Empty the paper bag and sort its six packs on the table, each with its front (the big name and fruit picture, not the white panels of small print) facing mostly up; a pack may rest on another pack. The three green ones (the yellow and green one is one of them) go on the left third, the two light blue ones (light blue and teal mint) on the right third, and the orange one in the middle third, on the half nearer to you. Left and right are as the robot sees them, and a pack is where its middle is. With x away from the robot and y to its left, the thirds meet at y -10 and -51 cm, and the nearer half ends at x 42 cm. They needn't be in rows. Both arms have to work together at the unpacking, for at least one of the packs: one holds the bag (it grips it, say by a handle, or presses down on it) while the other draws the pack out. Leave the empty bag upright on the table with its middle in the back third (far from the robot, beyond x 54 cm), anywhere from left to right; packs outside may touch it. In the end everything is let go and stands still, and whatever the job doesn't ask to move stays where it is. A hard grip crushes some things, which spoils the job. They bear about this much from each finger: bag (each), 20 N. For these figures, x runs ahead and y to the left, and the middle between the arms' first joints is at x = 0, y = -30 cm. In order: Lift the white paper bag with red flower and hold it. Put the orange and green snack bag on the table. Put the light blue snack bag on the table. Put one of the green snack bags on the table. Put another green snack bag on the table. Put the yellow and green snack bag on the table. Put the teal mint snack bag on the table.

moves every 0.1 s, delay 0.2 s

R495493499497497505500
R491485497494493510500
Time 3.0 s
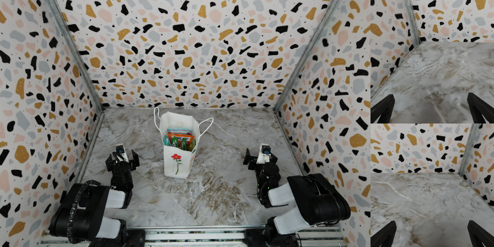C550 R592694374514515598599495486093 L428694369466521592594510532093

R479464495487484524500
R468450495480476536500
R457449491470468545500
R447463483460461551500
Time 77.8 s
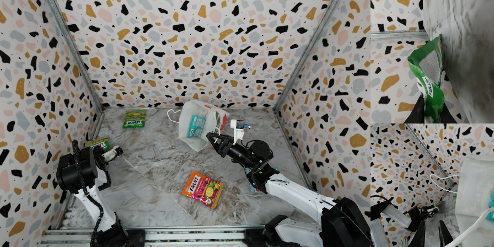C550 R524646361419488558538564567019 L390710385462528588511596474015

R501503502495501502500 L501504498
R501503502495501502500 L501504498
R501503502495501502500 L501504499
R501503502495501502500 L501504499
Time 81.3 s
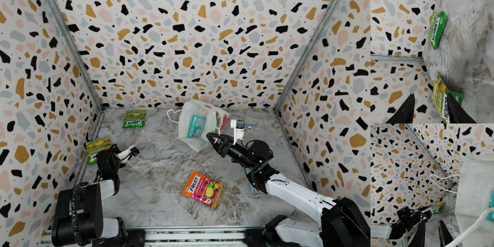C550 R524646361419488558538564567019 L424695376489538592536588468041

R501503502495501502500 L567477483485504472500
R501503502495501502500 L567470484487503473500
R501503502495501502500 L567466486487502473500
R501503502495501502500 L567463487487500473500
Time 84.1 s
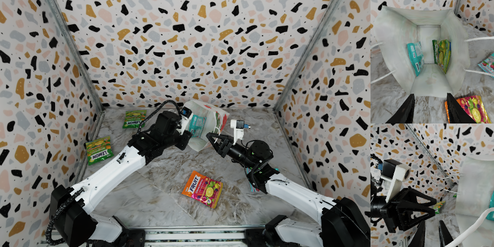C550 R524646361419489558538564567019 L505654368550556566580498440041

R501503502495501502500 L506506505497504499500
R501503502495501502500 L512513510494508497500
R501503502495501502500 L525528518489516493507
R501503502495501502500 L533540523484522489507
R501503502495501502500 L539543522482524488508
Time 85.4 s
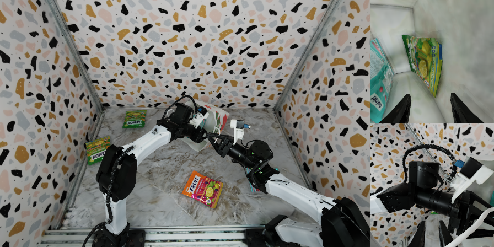C550 R524646361419488558538564566019 L528678384570563533560473425051

R499505500496499501500 L513521504494500500500
R499504500496499501500 L509518504495500500500
R499504500496499501500 L508516505496500500500
R499504500496499501500 L510517506496500500500
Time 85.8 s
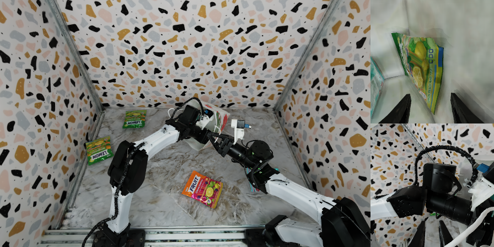C550 R524646362420488559539565565019 L534684386570565530559471425051

R499504500496499501500 L509519506496500500500
R499504500496499501500 L507518506498500501500
R499504500496499501500 L505516506500499502500
R500504500496500501500 L499511508506497504495
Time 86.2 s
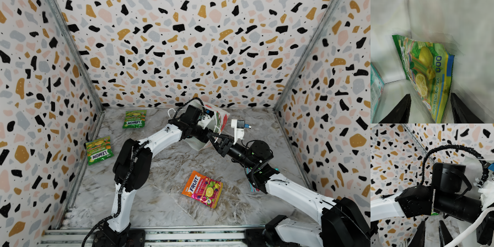C550 R524646362420488559539565565019 L536687390570565530559471425051

R500504500496500501500 L494507510511496507495
R499504500496500501500 L489505511515495509494
R500504500496499501500 L486504512518494510495
R500504500496499501500 L484501511519494510494
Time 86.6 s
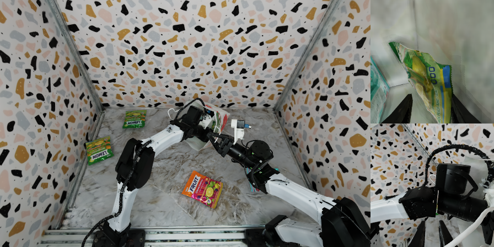C550 R524646362420488559539565565019 L536689394567564537562478425047

R499504500496499501500 L483494511521494510494
R499504500496499501500 L485491509518495509494
R500504500496500501500 L487490508516495507500
R500504500496500501500 L491491506512497505500
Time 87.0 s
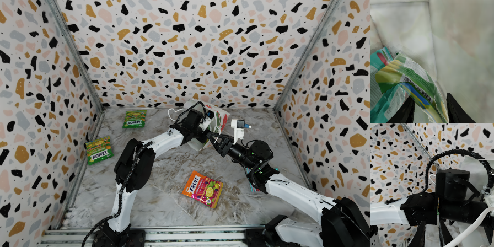C550 R524646362420488559539565565019 L533691397558563551568497426039

R500504500496500501500 L492492503508498503500
R500504500496500501500 L494492501505499501495
R500504500496500501500 L495493499503499500495
R500504500496500501500 L496494497502500500494
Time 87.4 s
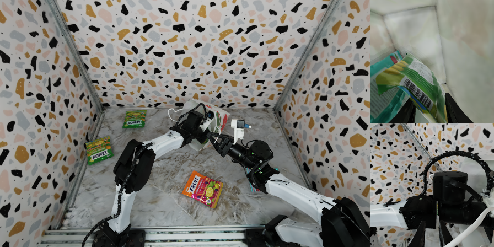C550 R524646362420488559539565565019 L531691400554561558569507428036

R499504500496499501500 L496495496502500500494
R499504500496500501500 L497495496501501500494
R500504500496500501500 L498495497500501500494
R500504500496500501500 L500496498500500500494
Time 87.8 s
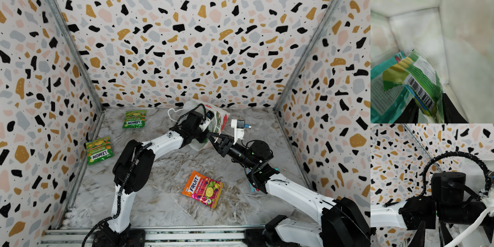C550 R524646362420488559539565565019 L530690400553560560570510429029

R500504500496500501500 L500498498500500500494
R500504501496500501500 L500500498499500500494
R500504500496500501500 L500501498499500500494
R500504500496500501500 L500502499499500500494
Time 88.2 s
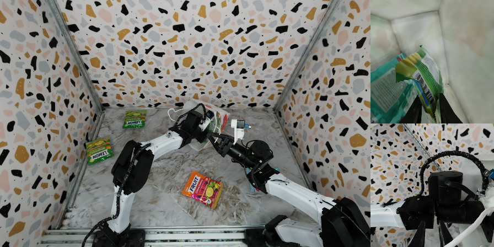C550 R524646362420488559539565565019 L530689400553559561570510429022

R500504500496500501500 L500503499499500500494
R500504501496500501500 L500503499499500500494
R500504501496500501500 L499503499499500501494
R500504500496500501500 L499503499499500501495
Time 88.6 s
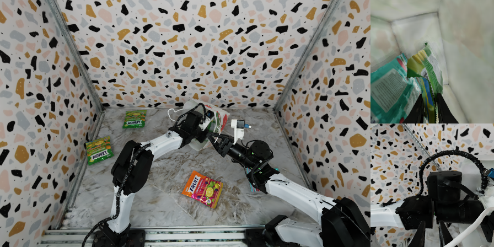C550 R524646362420488559539565565019 L530688400553559561570510429017

R500504500496500501500 L499503500
R500504500496500501500 L499503500499500501507
R500504500496500501500 L499503500
R500504500496500501500 L499503500
R500504501496500501500 L499503500
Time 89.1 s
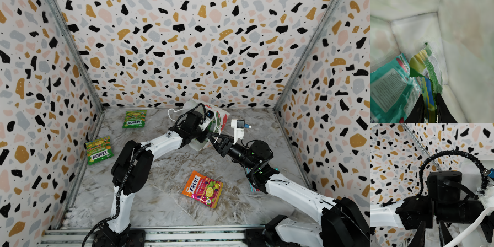C550 R524646362420488559539565565019 L530688400554559561570510429016

R500504500496500501500 L499503500
R500504500496500501500 L500503499
R500504500496500501500 L500503499
R500504500496500501500 L500503499
R500504501496500501500 L499502500
R500504501496500501500 L500502500
R500504500496500501500 L500502500
R500504500496500501500
R500504501496500501500 L500502500
R500504500496500501500
R500504501496500501500
R500504501496500501500
R500503501496500501500
R500504501496500501500
R500504501496500501500
R500503501496500501500
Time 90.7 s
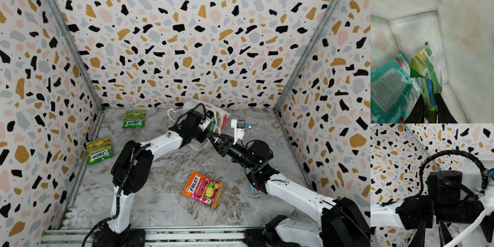C550 R524646362420488559539565565019 L530688399553559560570510429016

R500503501496500501500
R500504501496500501500
R500503501496500501500
R500503501497500501500 L499500499
R500503501497500501500 L497498497
R500503501497500501500 L493493493
R500503501496500501500 L489488488
R500503501496500501500 L483480481500499500500
R500503501497500501500 L478473475
R500503501497500501500 L472465470500498500500
R500503501497500501500 L469461467499497501500
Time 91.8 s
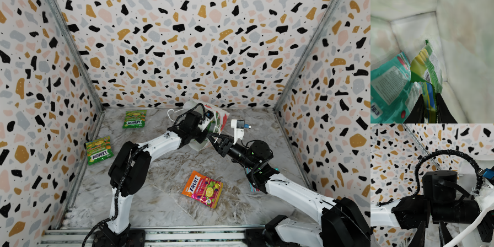C550 R524646362420489559539565565019 L528686397553559560569510429016

R500503501496500501500 L465455466498497502500
R500503501496500501500 L462452465497496502500
R500503501496500501500 L464448466497495502500
R500503501496500501500 L466445468497495502500
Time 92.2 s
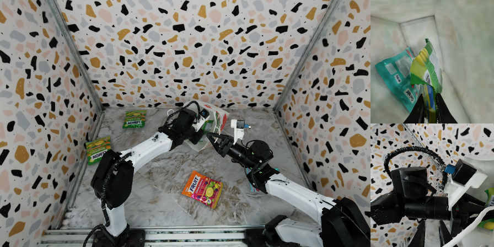C550 R524646362420489558538565566019 L520674387552562560569511429016

R500503501496500501500 L470441471496495502500
R500503501497500501500 L474437473496495501500
R500503501497500501500 L475434473496495500500
R500503501496500501500 L475433472496494500500
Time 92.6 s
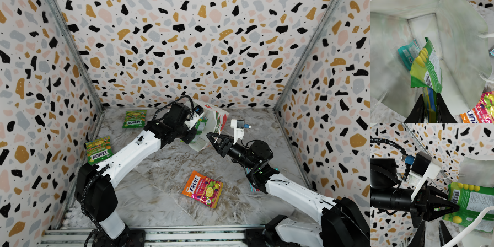C550 R524646362420489558538565566019 L511660377546568557570511430016

R500503501497500501500 L474434470495494500500
R500503501497500501500 L474437469495494500500
R500503501496500501500 L466462468496497505500
R500503501497500501500 L459488467497500510500
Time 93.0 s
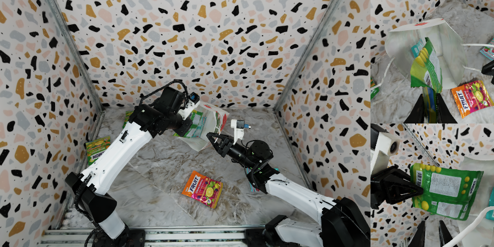C550 R524646362420489558539565566019 L504638370543570557573510432016

R500503501497500501500 L446519463500506517500
R500503501497500501500 L434525461507510520500
R500503501497500501500 L431526467515513521500
R500503501496500501500 L437521479521515520500
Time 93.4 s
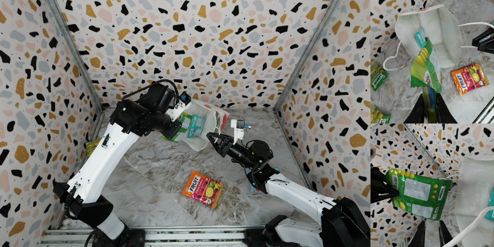C550 R524646362420489558539565566019 L491636359536578552569515430016

R500503501497500501500 L449525503525516520500
R500503501497500501500 L457530523527515521500
R500503501496500501500 L466535546530514522500
R500503501496500501500 L472535560533513522500
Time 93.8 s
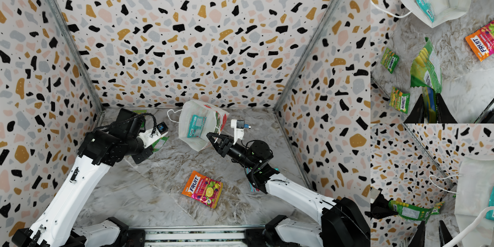C550 R524646362420489558539565566019 L467649347524580555554536424016

R500503501497500501500 L475532572537512522500
R500503501497500501500 L476526579541511522500
R500503501497500501500 L476522580543510521500
R500503501497500501500 L475519580544509520500
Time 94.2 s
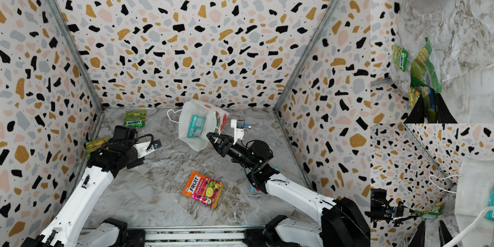C550 R524646362420489558539565566019 L455672357512576563533557425016

R500503501496500501500 L473522572542507518500
R500503501497500501500 L470525565542506517500
R500503501497500501500 L469530555541504514500
R500503501497500501500 L469535548540504513500
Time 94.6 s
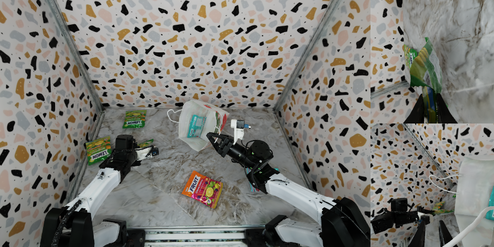C550 R524646362420489558539565566019 L446692372504565576514575435016

R500503501497500501500 L476527539537503509500
R500503501496500501500 L482520532534503507500
R500503501497500501500 L488513520528502504500
R500503501497500501500 L494505509520502501500
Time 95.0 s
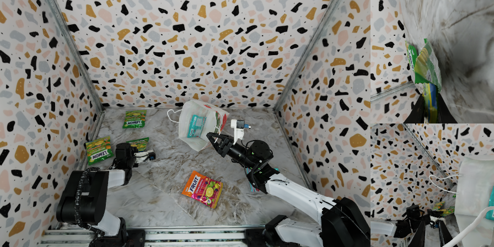C550 R524646362420489558539565566019 L438708383500552586503586448016

R500503501497500501500 L499494501513502499500
R500503501497500501500 L501489499509502497500
R500503501496500501500 L502489499507501497500
R500503501497500501500 L502490499507501497500
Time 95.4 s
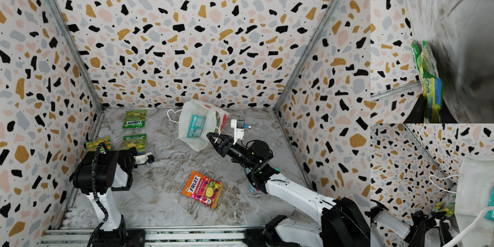C550 R524646362420489558539565566019 L436714387499539592498592461016

R500503501497500501500 L502490499506501497500
R500503501497500501500 L502490499506501497500
R500503501497500501500 L502490500506501497500
R500503501497500501500 L501490502505500498500
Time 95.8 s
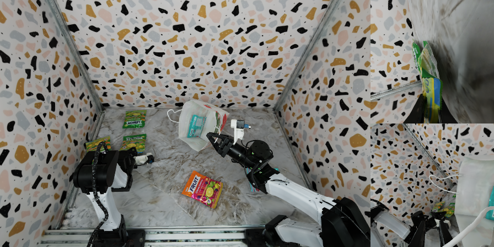C550 R524646362420489558539565566019 L436714386500538593499593462016

R500503501497500501500 L501490503505500498500
R500503501497500501500 L500491503504500499500
R500503501497500501500 L500492503504500499500
R500503501497500501500 L500494502
